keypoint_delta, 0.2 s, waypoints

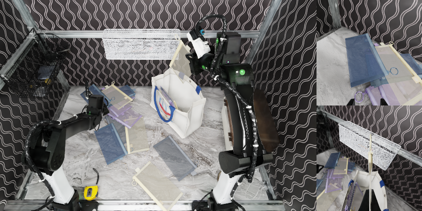R 118 408 574, -49 33 80, 80 -17 57, 2. L -328 781 616, -23 59 77, 89 -20 41, 40. Camera 885, 0 78 63, 100 0 0

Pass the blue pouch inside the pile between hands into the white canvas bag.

R501500500503500501496501496 L464511548476527479485523461
